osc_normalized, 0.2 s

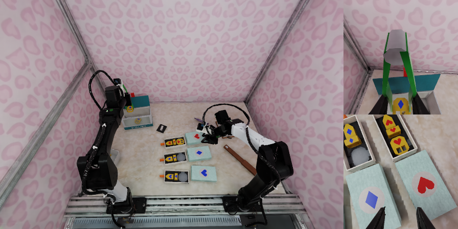R 338 -135 107, 15 55 -82, 96 -26 0, 40. L 509 337 324, 92 7 -38, 8 -100 0, 32. Camera -112 66 893, 64 0 -77, -1 -100 0

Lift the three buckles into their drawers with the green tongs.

[0.000, 0.000, 0.000, 0.000, 0.000, 0.000, 0.14, -0.095, -0.118, -0.026, 0.001, 0.003, -0.144, 0.53]
